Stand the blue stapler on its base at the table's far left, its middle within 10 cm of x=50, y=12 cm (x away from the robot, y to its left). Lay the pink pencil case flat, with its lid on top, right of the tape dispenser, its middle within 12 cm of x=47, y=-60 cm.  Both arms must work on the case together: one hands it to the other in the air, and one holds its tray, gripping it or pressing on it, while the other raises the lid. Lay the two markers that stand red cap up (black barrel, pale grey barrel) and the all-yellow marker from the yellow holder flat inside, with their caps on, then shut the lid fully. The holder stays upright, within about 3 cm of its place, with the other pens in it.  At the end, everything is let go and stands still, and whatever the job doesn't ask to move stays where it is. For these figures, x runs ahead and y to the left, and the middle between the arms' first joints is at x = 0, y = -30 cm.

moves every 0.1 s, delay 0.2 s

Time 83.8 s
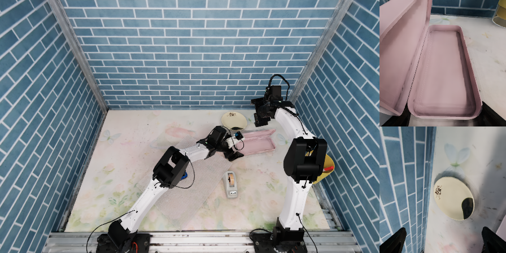C551 R583684426487578561518562424094 L568718393588545518521498402085

R499536494484501498500
R499537494484501498500 L499500502
R500537494484501498500
R500537494483501497500
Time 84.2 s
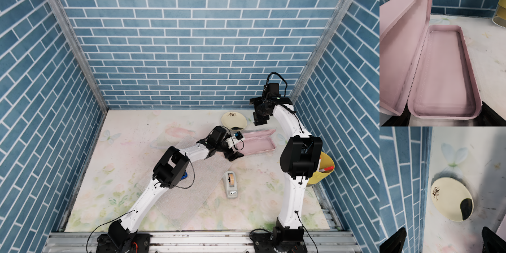C551 R583685428488581557518558421094 L568718393588545518521498402085

R500536491484501498500
R500535488485501498500
R501536484486501498500
R501533486487501498500
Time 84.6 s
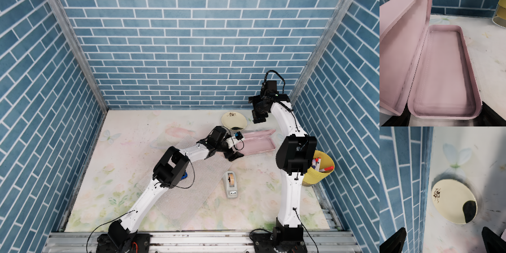C551 R582686430488583554519556419094 L569719393588545518521498402085

R501532487488501498500
R501532487488501498500
R501529489489501499500
R501521491492500499500
